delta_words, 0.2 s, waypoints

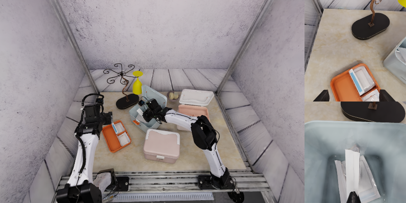R -54 787 547, -54 70 47, 63 -3 78, 1. L -280 655 446, -6 65 75, 100 0 8, 60. Camera 900, 1 76 65, 100 -1 0

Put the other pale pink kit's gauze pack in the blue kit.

R right 1 down 31 near 3 tipnear 2 tipright 2 close 1 L right 0 tipaway 0
